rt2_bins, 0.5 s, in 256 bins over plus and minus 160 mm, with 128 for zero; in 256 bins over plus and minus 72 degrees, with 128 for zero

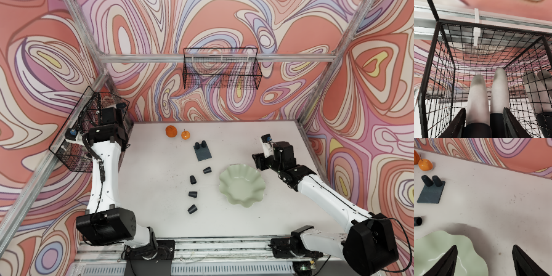R 355 -184 187, 77 25 -59, 32 -95 1, 64. L 283 495 335, 15 80 -58, 98 -6 18, 44. Camera -119 65 896, 63 0 -78, -1 -100 -1

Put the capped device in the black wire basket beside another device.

0 128 128 128 128 128 128 83 123 39 157 142 125 58 138
